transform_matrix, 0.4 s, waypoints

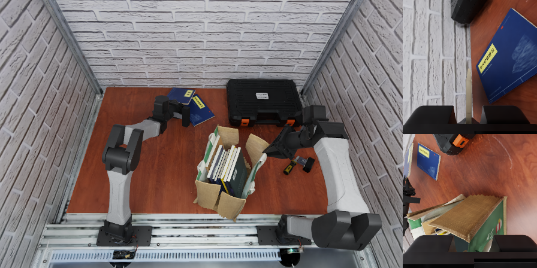R 244 -221 232, 34 45 -83, -47 -68 -56, 11. L 602 144 99, 81 -45 -38, -41 4 -91, 6. Camera -118 25 928, 54 -1 -84, -1 -100 1
right matrix: 0.816 -0.471 0.336 0.244 -0.578 -0.678 0.454 -0.221 0.014 -0.564 -0.826 0.232; gripper: 0.011
left matrix: -0.430 -0.409 0.805 0.602 -0.890 0.040 -0.454 0.144 0.153 -0.912 -0.381 0.099; gripper: 0.006

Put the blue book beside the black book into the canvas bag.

right gripper: 0.000
left matrix: -0.422 -0.406 0.811 0.602 -0.893 0.032 -0.448 0.145 0.156 -0.913 -0.376 0.101; gripper: 0.000
